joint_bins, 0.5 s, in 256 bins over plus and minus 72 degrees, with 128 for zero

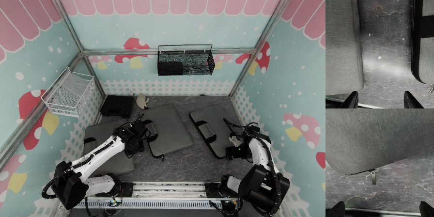R joints -30 70 47 -66 -2 -34, 164 -389 89, 4 0 -100, 9 -100 0, 91. L joints -37 71 55 -66 -6 -51, 186 190 121, 17 1 -98, 28 -96 4, 54. Camera -124 34 883, 63 1 -77, 1 -100 0

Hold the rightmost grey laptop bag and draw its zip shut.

128 128 128 128 128 128 255 128 127 128 129 128 128 153
